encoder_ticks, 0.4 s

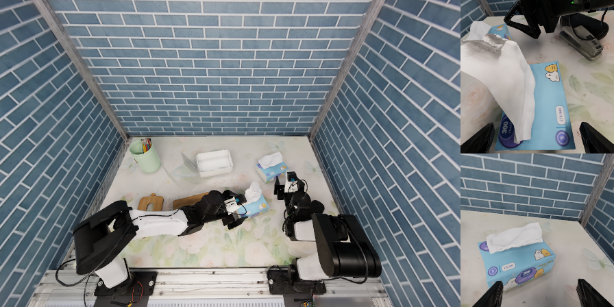R joints -2 88 12 67 2 -8, 366 -321 114, 98 -6 -17, -3 -99 15, 74. L joints -57 104 50 24 6 15, 249 -111 86, 38 -78 -50, -92 -34 -17, 91. Camera -56 -59 797, 64 -1 -77, -1 -100 1
2026,3045,2182,2810,2066,1956,74,1403,3227,2615,2322,2118,2215,91

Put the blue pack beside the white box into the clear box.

2026,3045,2182,2810,2066,1956,30,1410,3275,2608,2378,2124,2219,92
